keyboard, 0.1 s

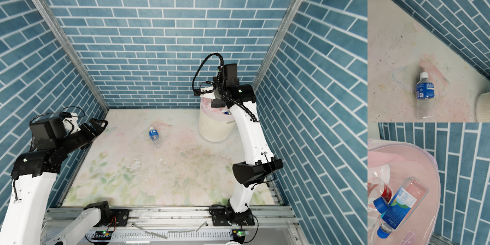R 164 407 536, 1 57 82, -1 -82 57, 94. L -369 472 350, 15 52 84, 74 -62 26, 94. Camera 797, 1 77 64, 100 -1 0

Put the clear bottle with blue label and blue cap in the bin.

R> a12 f4 s7 k1 e1 j2
